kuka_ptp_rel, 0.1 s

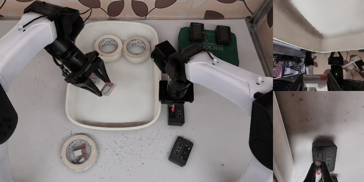R joints 29 108 78 -60 6 35, 309 -156 64, 4 -9 -100, -11 -99 8, 9. L joints -20 121 109 -88 44 -76, 313 69 170, -36 -61 -71, 87 -50 -1, 41. Camera 0 2 729, 47 -5 -88, -4 -100 4

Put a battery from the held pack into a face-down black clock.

R: PTP_REL {A1 -0.05, A2 -0.01, A3 0.04, A4 -0.04, A5 -0.01, A6 -0.02}
R: GRIP(0.0)
L: GRIP(24.8)
